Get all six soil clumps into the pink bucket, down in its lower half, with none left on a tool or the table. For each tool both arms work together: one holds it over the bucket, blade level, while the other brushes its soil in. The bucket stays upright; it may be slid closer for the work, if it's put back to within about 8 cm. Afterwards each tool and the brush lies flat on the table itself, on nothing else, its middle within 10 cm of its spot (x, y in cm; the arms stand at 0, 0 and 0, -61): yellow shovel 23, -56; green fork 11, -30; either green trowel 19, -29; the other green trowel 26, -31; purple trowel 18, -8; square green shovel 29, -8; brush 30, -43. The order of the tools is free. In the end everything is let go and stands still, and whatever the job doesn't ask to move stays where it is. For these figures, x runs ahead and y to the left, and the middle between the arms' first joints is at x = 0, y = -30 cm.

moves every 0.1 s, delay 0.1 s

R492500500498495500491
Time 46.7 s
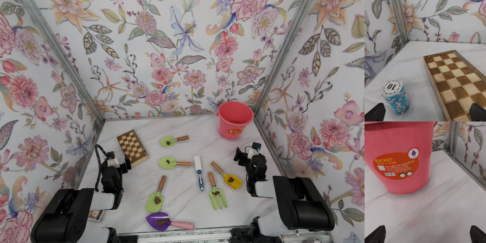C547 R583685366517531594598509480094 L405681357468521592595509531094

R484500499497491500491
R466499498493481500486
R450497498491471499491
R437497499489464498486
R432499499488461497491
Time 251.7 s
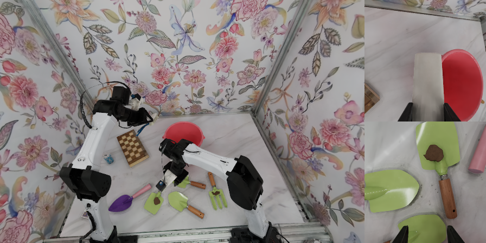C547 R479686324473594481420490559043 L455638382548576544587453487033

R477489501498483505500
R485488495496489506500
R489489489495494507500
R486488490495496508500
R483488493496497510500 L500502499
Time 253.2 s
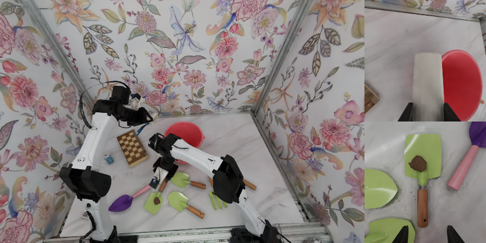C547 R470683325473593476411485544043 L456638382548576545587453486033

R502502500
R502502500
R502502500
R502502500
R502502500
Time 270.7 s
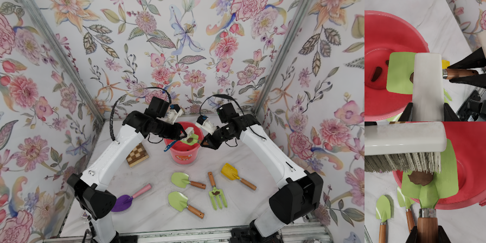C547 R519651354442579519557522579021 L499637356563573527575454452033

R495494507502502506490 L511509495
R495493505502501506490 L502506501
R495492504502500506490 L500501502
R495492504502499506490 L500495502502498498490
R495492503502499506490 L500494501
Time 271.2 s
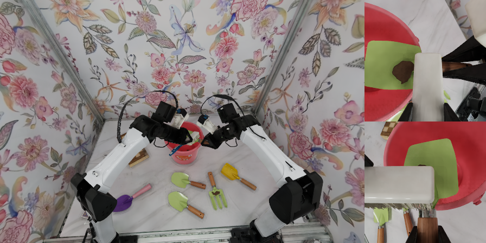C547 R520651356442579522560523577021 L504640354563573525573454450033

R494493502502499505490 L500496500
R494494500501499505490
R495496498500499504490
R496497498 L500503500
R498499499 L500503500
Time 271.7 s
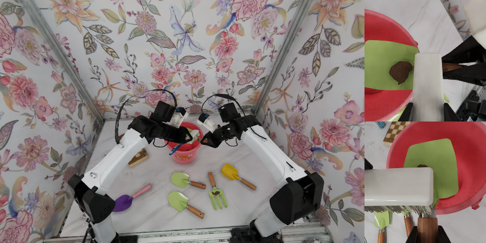C547 R519650356439576523559524577021 L503638354564572528573454450033

L500502500
hold
hold
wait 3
L499506499500500499490
L497511499501500498490
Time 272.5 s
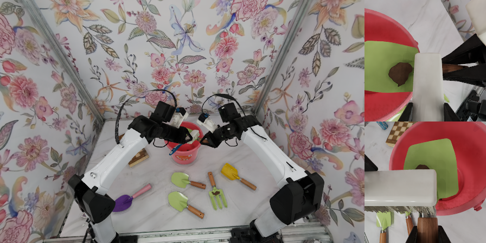C547 R519649356438575523558525577021 L503639354564572528573454450033

L497513498
L498508499
R499499503 L499508500
R499499502 L499509500
R499499502 L498509499
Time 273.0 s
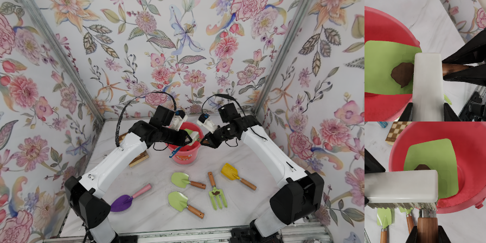C547 R519650356439576522559525577021 L503642354565570530572454449033

R499498502 L496509499
R499498502 L494509500497499501490
R499498502 L491510502497498501490
R499498502 L487510505496497502490
R499499501 L484510508496496502490
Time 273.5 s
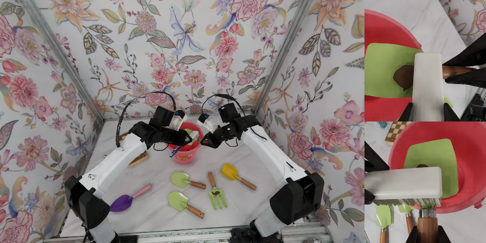C547 R519650356439576522559525577021 L503643356566569531573454449033

R499499501 L480507511496495502490
L477506514496494501490
R500501498 L475506516497493502490
R501502497 L469507520497491503490
R502503496 L464508525498489504490
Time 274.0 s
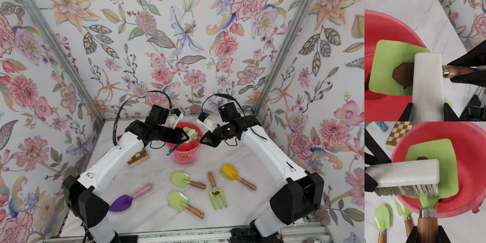C547 R518649357437574524558524578021 L500642358568567530572450451033

R502503496497500499490 L459510529499486505490
R503503496497500498490 L457511530499485506490
R502502498 L468510521499490504490
R502501500 L476503514498493502490
R501500502 L478497512498494501490
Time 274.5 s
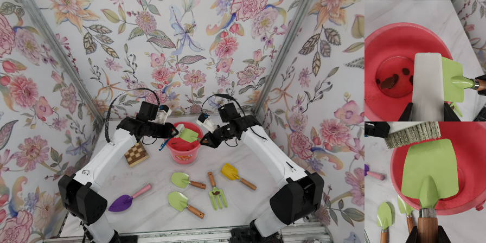C547 R518649356438575522558525577021 L487643367560569540580453462033

R501500502 L480488511498494501490
R501501502 L484479510499495501490
R501502502 L490485508499497501490
R501503502 L493500504497498501490
R500502502 L495513502494499502490
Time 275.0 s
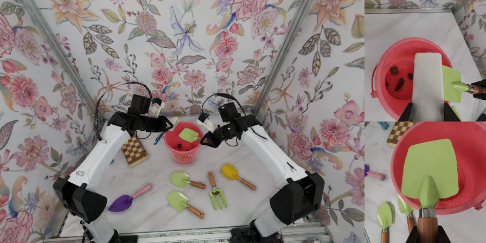C547 R519649356438575522558525577021 L481635370559567545581453465033

R500502501 L495515502494499502490
R500502501 L496514504495499502490
L496511504496499502490
L498508504
L499502502
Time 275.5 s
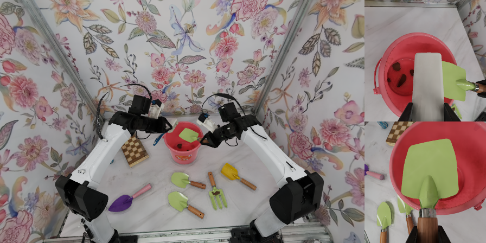C547 R519649356438576522558525577021 L480638370557571542582453468033

L500498501
L500496500
L500498500
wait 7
R493496493501500500490 L500495500
R486491486503499500490 L500492500
R471484472506499499490 L500484500
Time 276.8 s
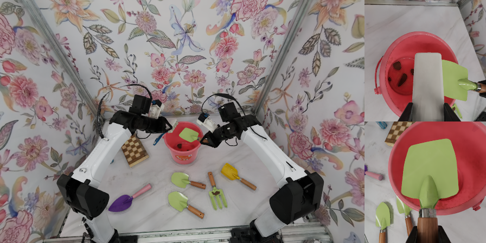C547 R518650356439576523558524578021 L480638370557571542582453468033

R459477459509498499490 L500482500
R451476453512499500490 L500487500
R450481455513501500490 L499497499496500501490
R451497464511504500490 L498507497495500502490
R451509471510505500490 L498512498495500502490
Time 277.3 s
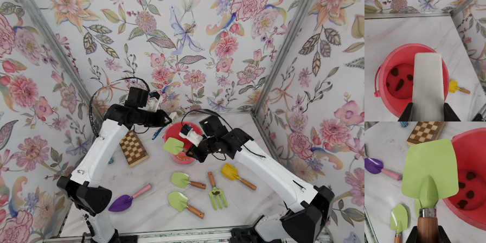C547 R499646337438575524550514586021 L480628371558568546581453466033

R451522481510506501490 L500512499496500502490
R451526487510507502490 L500510500496500501490
R451532498510507503490 L500510501497500501490
R449539506509507504490 L501509501497500501490
R452546514508507504490 L501508501
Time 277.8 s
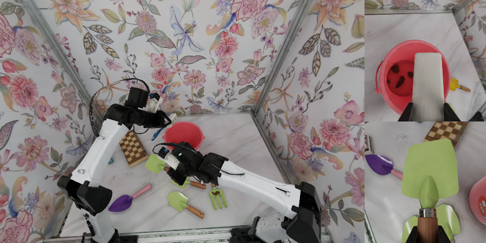C547 R479659323440575528547505588021 L480629370557569544582453467033

R454547518507506505490 L500506500
R457545525506505506490 L500502499
R458544529506505507490
R463546532505504507490
R467547534505504507490
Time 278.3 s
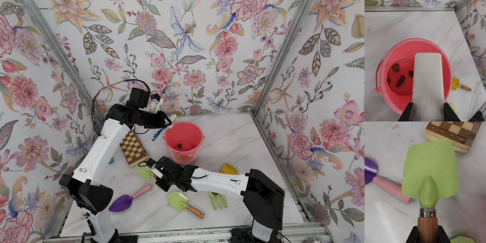C547 R464684328443575532549501587021 L480631371557570543582453468033

R475540530505503507490
R481531527505502508490
R486515521505502508490
R489506515505501508490
R494503508503501505490
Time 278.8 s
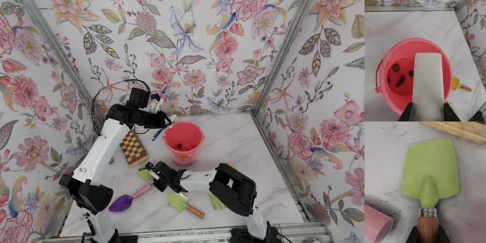C547 R457703335442574534551501586021 L480631371557570543582453468033

R497502505502501503490
R499501504502501502527
R500501503501501501527
R500502502501501501523
R502504502
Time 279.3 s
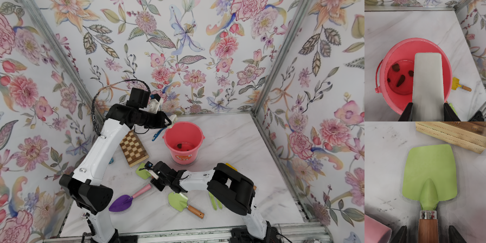C547 R455703336439571536551501586047 L480631371557570543582453468033

R502505501
R503505500
R503505500
R502504500
R501502501
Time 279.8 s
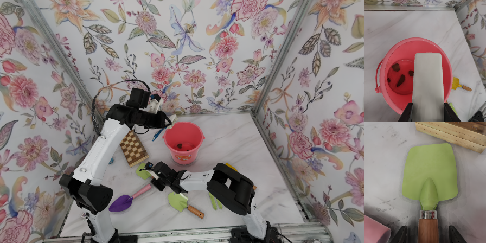C547 R455704336439570536551501586047 L480631371557571543582453468033

hold
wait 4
R501491499
R502482499
R504463497
R506444495
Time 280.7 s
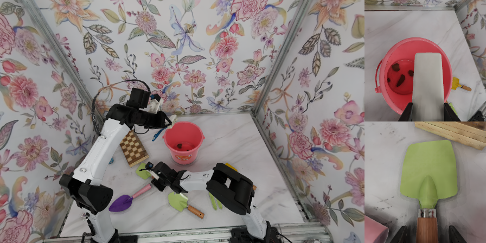C547 R456705336440571536551501586047 L480631371557571542582453468033

R517434485499505499500
R526431476498510498500
R543447469496515494500
R557467462492518490500
R572488464489521487500
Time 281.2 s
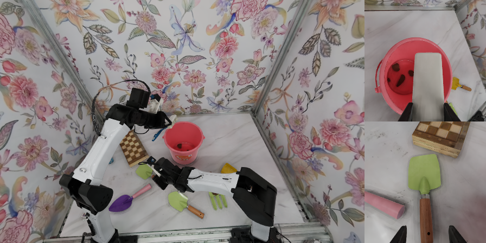C547 R464684331444573540559501581047 L480631371557571542582453468033

R579495469487523485500
R582495475487524486496
R582492479488524488500
R583493482487524489500
R586495485487524489500
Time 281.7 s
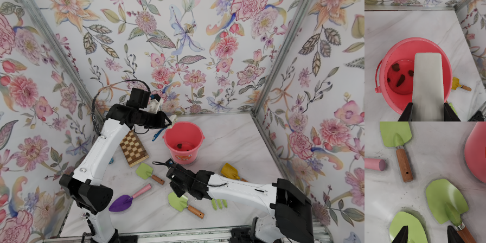C547 R490681322465585540577501564044 L480631371557571542582453468033

R586497489485525489500
R586499490484525489500
R582502497481526490500
R579505500479526492500
R560507502480521494500
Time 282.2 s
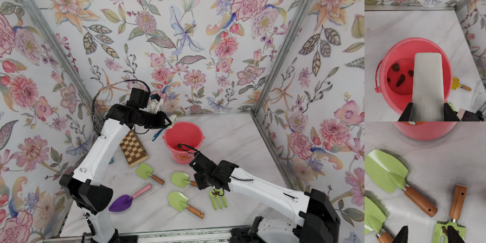C547 R521680325488593534594500533044 L480631371557571542582453468033

R540504503483516496500
R516500499488507499500
R504496495493502500500
R500493491496499501500
R500492492
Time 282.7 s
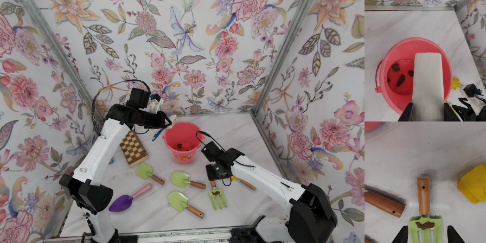C547 R534683330499598522599498514044 L480631371557571542582453468033

R500492493
R500492493
R500492495
R500494496
R500495498
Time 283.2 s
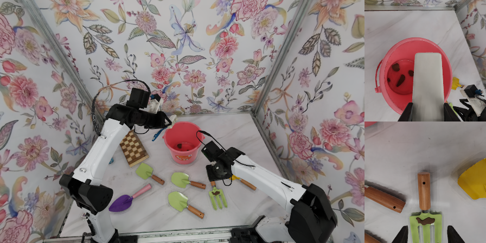C547 R534683328498598519599499514044 L480631371557571542582453468033

R500497499
R500498500
hold
hold
hold
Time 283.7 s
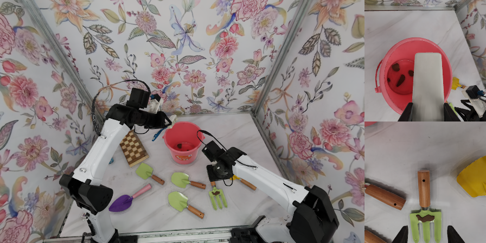C547 R534681328498598519599499515044 L480631371557571542582453468033

hold
R499507501
R498514502
R498527502500498500494
R499540501500498499494
R499546502499497499493
R497543504
R496535506
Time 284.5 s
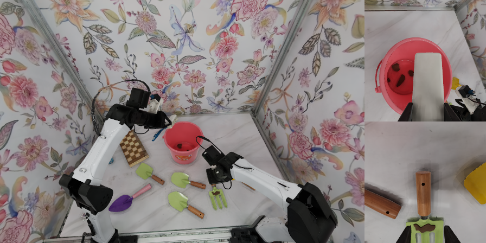C547 R535691327498598519599499516036 L480631371557570542582453468033

R496530506
R498526504
R499525502
R500524500
R500522500
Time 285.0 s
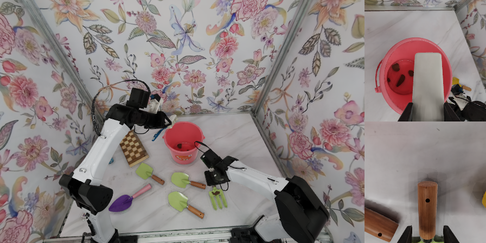C547 R533698329497598520598500518035 L480631371557570542582453468033

R501519499
R501519498
R502520497
R503521496
R503519496497500498493
